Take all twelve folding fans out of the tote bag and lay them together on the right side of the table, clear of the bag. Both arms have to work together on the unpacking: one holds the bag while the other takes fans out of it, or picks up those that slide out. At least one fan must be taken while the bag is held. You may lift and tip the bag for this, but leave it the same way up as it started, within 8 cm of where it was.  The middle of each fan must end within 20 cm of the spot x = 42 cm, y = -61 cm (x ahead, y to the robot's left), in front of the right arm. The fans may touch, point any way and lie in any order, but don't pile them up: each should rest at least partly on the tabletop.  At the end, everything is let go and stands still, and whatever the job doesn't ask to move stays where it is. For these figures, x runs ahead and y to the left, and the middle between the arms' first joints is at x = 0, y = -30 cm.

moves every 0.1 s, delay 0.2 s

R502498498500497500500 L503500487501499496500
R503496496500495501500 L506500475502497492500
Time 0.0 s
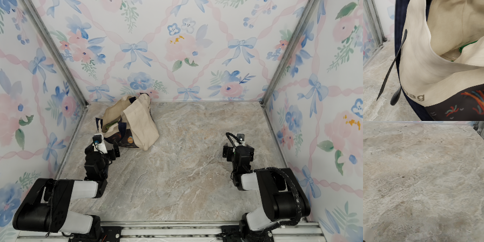C551 R569706375519539590598489485092 L406694372478519596598507521093

R505493492500491501494 L509495468503495487500
R506491489500489501494 L508489471505493484500
R504491487500486501493 L503490482505490480492
R501493487499484501500 L499498489503488477492
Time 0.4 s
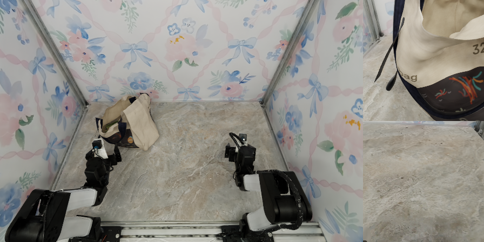C551 R571704374515539591599490488088 L410693365480519596598499520093

R499495486498483501495 L496504495501488475491
R497496486498482501500 L497500498502488474495
R496496486497481501494 L498492501505488473493
R495497485497481502500 L501485504507488473495
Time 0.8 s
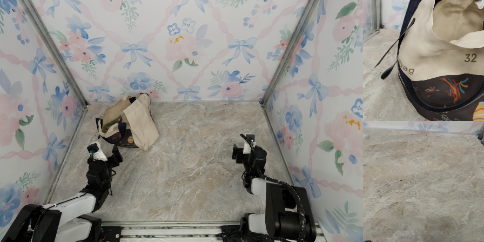C551 R575700371505537593600492498081 L412691361477520595594478527082

R495496486498481502494 L501484504508488473493
R495492488499481502500 L501485504507487473495
R496489489500481502495 L500485504507487473493
R496485490501480501500 L500484504507487473495
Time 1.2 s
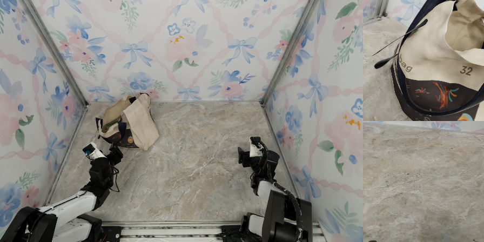C551 R578699367492539592599494511074 L414689362474522594582454533074

R496485489501480501494 L500485504507488473494
R495487488501480502500 L501485504507488474500
R495488487500480502494 L501486504506488474493
R495488486500480503500 L502486503506488474495
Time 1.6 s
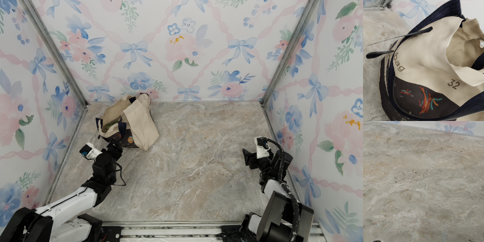C551 R581696364480539590597495524067 L416686363471523593564432537067

R495489486500480503494 L501486503506488474493
R495492485499481504500 L501487502506488474495
R494493484499481505495 L501487502506488474493
R494492483499481505500 L502487502506488474495
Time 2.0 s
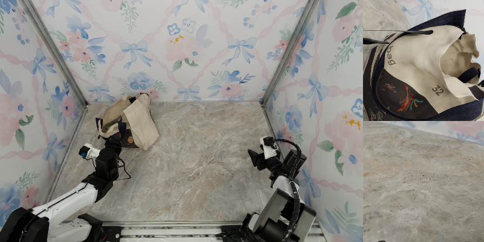C551 R584691361467538587593495537060 L418682365469526591541417537058

R494491482499481505494 L502487503506488474493
R493491481499481506500 L502488503505488474495
R492491480500482507494 L501489503505488474493
R491491479500482508500 L502491502505488474495
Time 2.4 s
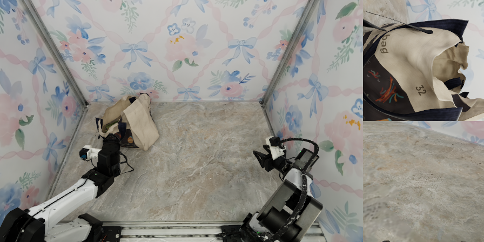C551 R587688359455538581586495550053 L419678366468528590515407534050

R489490480500484508500 L502492502504489476495
R488489481500486508500 L502492502504490478500
R486490484500490508500 L499494501502492485500
R486491487500494508500 L498497500501494492500
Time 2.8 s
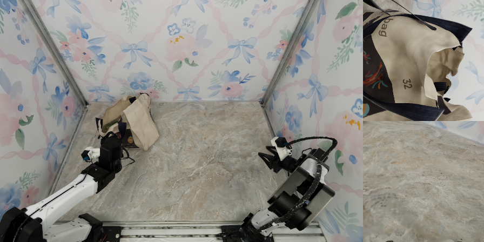C551 R590687356444539573578495562048 L421675367468532589487405529043

R487492491500496508500 L498498499500496497500
R490492494500498508500 L498497500500497499500
R493492496500499508500 L498496500
R494492497500500508500 L497495501
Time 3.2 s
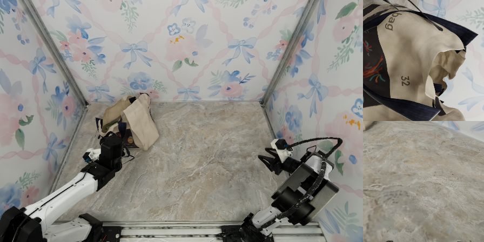C551 R588687353439539569573495568048 L422675367467534588477407527043

R495493498499500507500 L498495501
R496495498499500505500 L498496501
R498497499499500503500 L499498500
hold
